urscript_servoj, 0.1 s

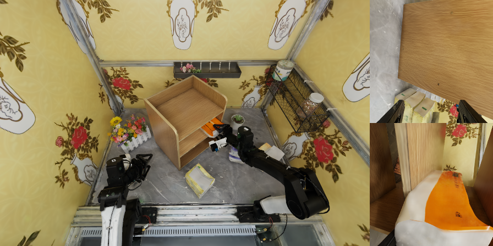R joints 18 80 40 23 -21 -97, 385 -116 204, 74 62 -26, 18 19 96, 65. L joints 8 25 34 -44 37 -67, 199 234 205, 73 -49 -47, 40 -25 88, 68. Camera -128 58 902, 63 0 -77, -1 -100 -1
servoj([0.3227, 1.3992, 0.7064, 0.4038, -0.3663, -1.6953]) # right
rq_move(68) # right
servoj([0.1452, 0.4419, 0.5897, -0.7749, 0.6418, -1.1654]) # left
rq_move(60) # left

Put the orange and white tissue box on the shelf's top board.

servoj([0.3179, 1.3702, 0.7380, 0.3337, -0.3616, -1.6659]) # right
rq_move(186) # right
rq_move(59) # left
